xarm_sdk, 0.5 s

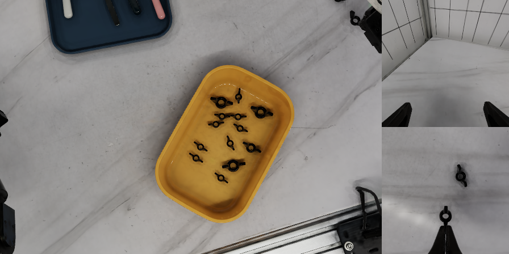R 344 -354 53, 30 12 -95, 41 -91 1, 3. L 395 349 99, 89 33 -32, 35 -94 3, 92. Camera 156 8 772, 14 -3 -99, -29 -96 -1
right.set_servo_cartesian([344.3, -354.3, 52.8, 179.2, -18.7, 24.7])
right.set_gripper_position(31)
left.set_servo_cartesian([395.0, 348.6, 99.3, 175.0, -71.1, 25.4])
left.set_gripper_position(850)

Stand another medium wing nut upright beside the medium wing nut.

right.set_servo_cartesian([349.1, -356.5, 25.3, 179.9, -19.9, 25.8])
right.set_gripper_position(0)
left.set_servo_cartesian([395.1, 348.7, 99.5, 174.9, -71.1, 25.5])
